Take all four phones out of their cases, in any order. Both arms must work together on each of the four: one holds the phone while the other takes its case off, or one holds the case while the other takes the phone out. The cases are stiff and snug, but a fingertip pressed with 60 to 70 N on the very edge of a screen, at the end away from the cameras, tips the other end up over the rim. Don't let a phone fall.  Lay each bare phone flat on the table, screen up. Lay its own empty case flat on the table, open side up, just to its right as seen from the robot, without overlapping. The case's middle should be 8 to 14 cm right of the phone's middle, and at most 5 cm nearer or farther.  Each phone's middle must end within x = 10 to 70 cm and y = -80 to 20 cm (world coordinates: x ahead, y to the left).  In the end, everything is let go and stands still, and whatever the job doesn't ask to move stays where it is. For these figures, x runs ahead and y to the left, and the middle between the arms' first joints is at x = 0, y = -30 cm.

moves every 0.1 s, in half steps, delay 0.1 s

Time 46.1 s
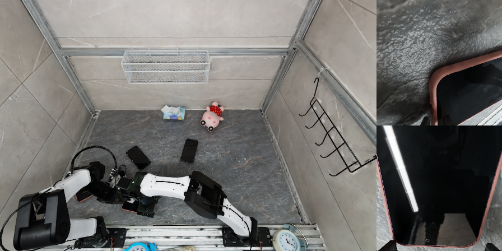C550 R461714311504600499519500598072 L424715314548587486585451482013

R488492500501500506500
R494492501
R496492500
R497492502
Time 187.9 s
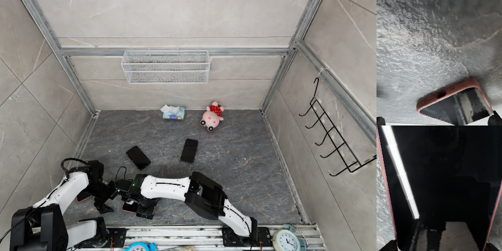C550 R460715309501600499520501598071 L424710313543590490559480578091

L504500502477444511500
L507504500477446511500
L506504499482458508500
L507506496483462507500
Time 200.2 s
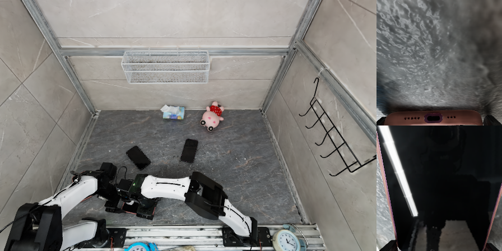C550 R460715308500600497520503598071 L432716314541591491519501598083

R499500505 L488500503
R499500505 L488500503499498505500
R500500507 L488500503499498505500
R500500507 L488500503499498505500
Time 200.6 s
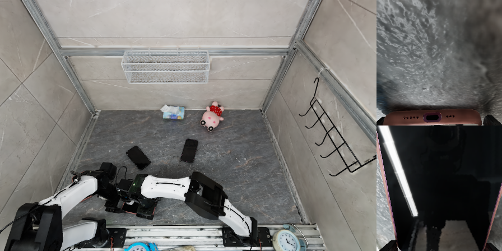C550 R460715308500600497520503598071 L432716314541591492519500598083

R499500505 L490502499499498505500
R500500504 L492502498
R500500507 L494502497
R500500507 L495500496
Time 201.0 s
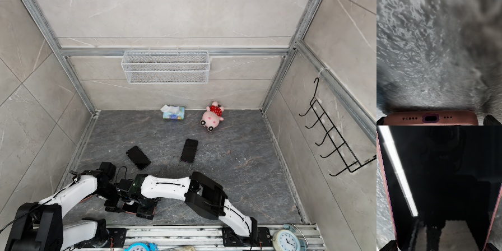C550 R460715308500600497520503598071 L431716315540591492518501598083

R500500507 L496500498
R499500505
R499500505
R499500505
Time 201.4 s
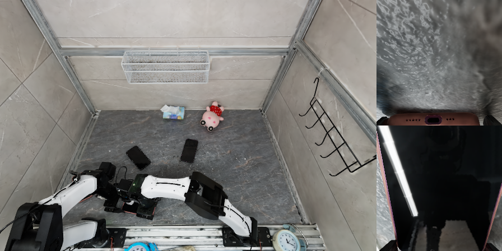C550 R460715308500600497520503598071 L431716314539592491518502598083

R500500507
R499500505 L501500497
R500500504
R499500505 L500500496500500500460
R500500507 L500500496500500500460
R499500505 L502500499502500499460
R500500504 L502500499502500499460
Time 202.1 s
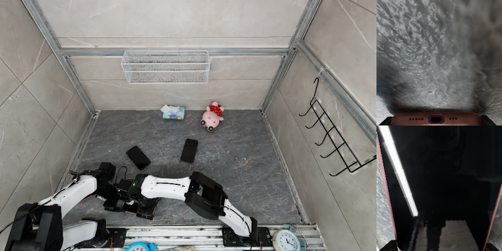C550 R460715308500600497520503598071 L431716314539592491518502598074

R501500506 L502500499502500499460
R501500506
R501500506
R501500506
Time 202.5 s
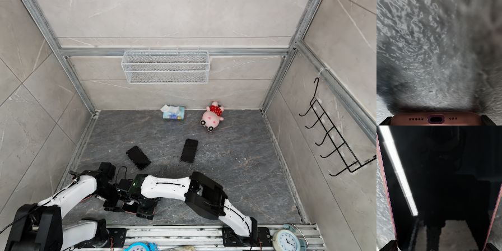C550 R460715308500600497520503598071 L430716314539592491518502598074

R501500506
R500500504
R500500504
R501500506
R501500506
R500500504 L492508498500502507490
R501500506 L480516498499502514490
R501494506 L469522495498502520490
R500490504 L462526494499502526490
R500488504 L462526494499504526490
R500482504 L462526494499502526490
R500476504 L461526493498502524490
R499472505 L463526492496502525490
R497468506 L463524492496504525490
R497464506505500501490 L463524492496504525490
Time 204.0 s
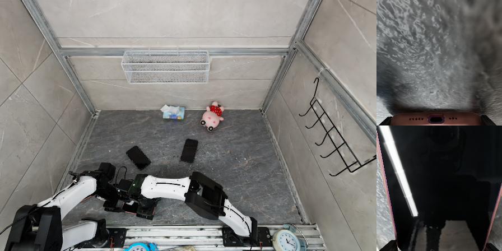C550 R460715308500600497520503598071 L430716314539592492517501598074

R497458506505500501490 L463524492498504524490
R497454506506500503490 L464524493498502524490
R497450506506500503490 L464524493498502524490
R497450506506500503490 L463524492498504524490
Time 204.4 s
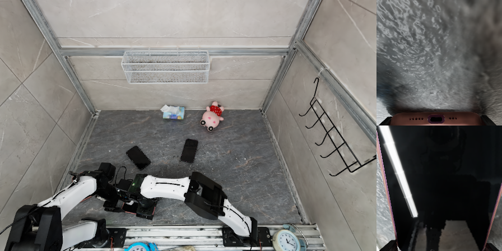C550 R460715308501600497520503598071 L430716314539592492517501598074

R497450506506500503490 L463524492496502525490
R497452506506500503490 L463524492496502525490
R497452506506500503490 L463524492496504525490
R497452506506500506490 L463524492496504525490
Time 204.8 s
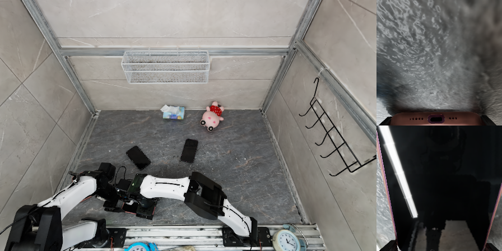C550 R460715308502600497520503598071 L430716314539592492517501598074

R497454506506500506490 L463524492496502525490
R499458505506500506490 L463524492496502525490
R499464510507502505485 L463524492496504525490
R497480506503502505485 L463524492496502525490
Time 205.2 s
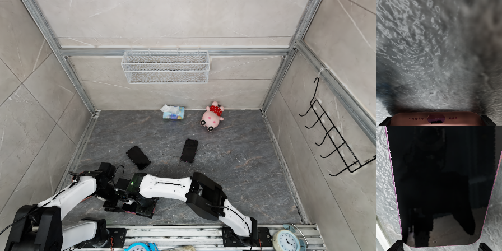C550 R460709309502600500519500598055 L430716314539592492517501598074

R494500501499502505490 L463524492496502525490
R500500500500500500500 L500500500500500500490
R500500500
hold
